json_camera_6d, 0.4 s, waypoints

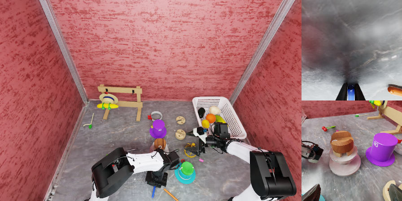R 207 226 837, -93 6 36, 22 -70 68, 87. L 23 442 787, -8 81 58, 97 20 -15, 8. Camera 888, 2 -69 -72
{"right": {"position": [0.207, 0.226, 0.837], "rotation": [-0.289, -0.715, -0.636, 0.221, -0.696, 0.683], "gripper": 0.087}, "left": {"position": [0.023, 0.442, 0.787], "rotation": [0.233, -0.555, 0.798, 0.969, 0.197, -0.146], "gripper": 0.008}}

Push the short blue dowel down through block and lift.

{"right": {"position": [0.207, 0.226, 0.837], "rotation": [-0.288, -0.715, -0.637, 0.221, -0.697, 0.682], "gripper": 0.088}, "left": {"position": [0.032, 0.378, 0.762], "rotation": [0.213, -0.760, 0.614, 0.977, 0.177, -0.120], "gripper": 0.000}}
